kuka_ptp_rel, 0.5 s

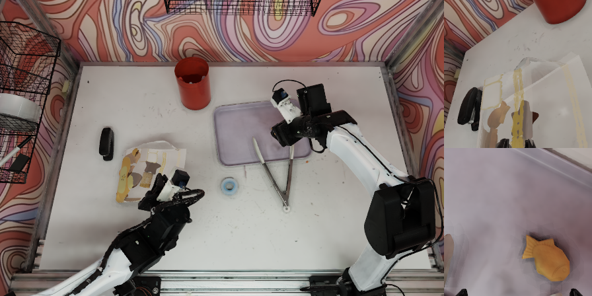R joints 16 110 83 -35 -10 -17, 444 -147 91, 40 31 -87, 58 -81 -2, 69. L joints -48 60 22 4 -53 10, 275 198 136, 92 17 -35, -7 -81 -58, 13. Camera 34 34 906, 39 0 -92, 0 -100 0

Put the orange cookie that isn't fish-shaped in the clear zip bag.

R: PTP_REL {A1 -1.33, A2 0.44, A3 0.27, A4 0.20, A5 1.16, A6 0.91}
R: GRIP(70.2)
L: GRIP(0.0)
